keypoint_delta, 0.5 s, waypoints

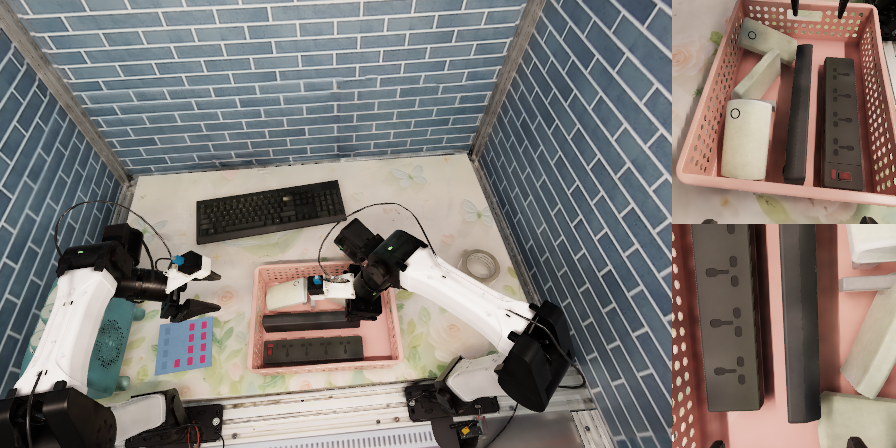R 22 755 304, -33 94 -3, -2 2 100, 55. L -254 679 303, 81 57 13, 16 -1 -99, 64. Camera 904, -1 82 57, 100 1 0

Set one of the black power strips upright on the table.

R467512507515505506511502497 L500500500501500496499500504
